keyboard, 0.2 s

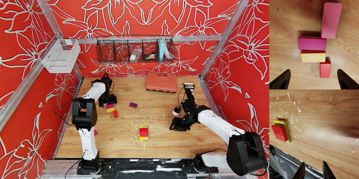R 229 784 308, -47 88 -3, 88 47 0, 33. L -209 798 499, 0 100 0, 97 0 26, 81. Camera 869, -2 78 63, 100 2 0

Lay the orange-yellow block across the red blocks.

R> x1
